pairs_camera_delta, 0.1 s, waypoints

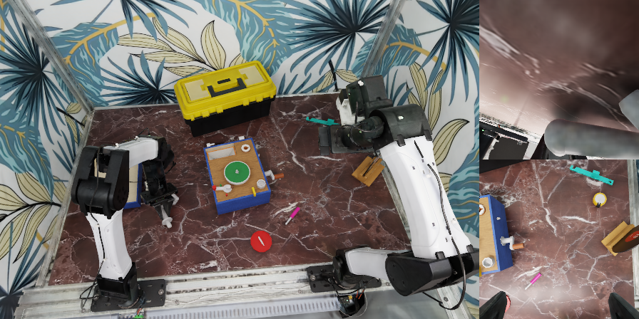R 253 -42 715, -3 8 100, 100 -6 3, 94. L -244 179 912, 9 91 40, 81 -30 50, 20. Camera 882, -1 -55 -84

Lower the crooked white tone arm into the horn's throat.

R: position x=+0 y=+0 z=-1 rotation rx=+0.1 ry=-0.8 rz=-0.3 grip=+1 | L: position x=+0 y=+0 z=+0 rotation rx=-0.1 ry=+0.0 rz=+0.1 grip=-4
